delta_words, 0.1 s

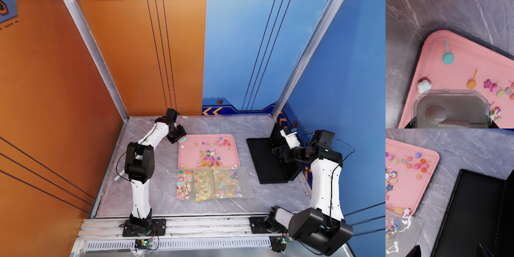R 411 654 428, -27 70 66, 94 4 34, 52. L -85 781 606, 32 89 33, 84 -43 34, 56. Camera 887, -1 75 66, 100 2 0

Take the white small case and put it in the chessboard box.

R left 46 down 8 away 11 tipaway 4 ccw 9 tipleft 7 open 6 L right 30 up 44 near 4 tipaway 6 cw 4 tipright 12 close 6
